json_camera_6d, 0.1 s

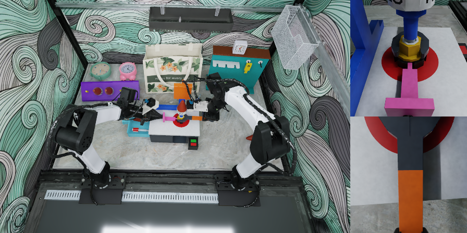R 139 5 907, -27 46 84, 10 -86 50, 18. L -72 1 929, 93 20 30, -2 86 -51, 0. Camera 931, 1 -51 -86
{"right": {"position": [0.139, 0.005, 0.907], "rotation": [-0.957, -0.221, -0.190, 0.098, -0.858, 0.505], "gripper": 0.018}, "left": {"position": [-0.072, 0.001, 0.929], "rotation": [0.363, -0.472, -0.803, -0.020, 0.858, -0.513], "gripper": 0.000}}

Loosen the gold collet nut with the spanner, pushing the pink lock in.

{"right": {"position": [0.139, -0.002, 0.914], "rotation": [-0.955, -0.048, -0.291, -0.120, -0.839, 0.531], "gripper": 0.000}, "left": {"position": [-0.071, 0.001, 0.926], "rotation": [0.349, -0.469, -0.812, -0.034, 0.859, -0.511], "gripper": 0.000}}
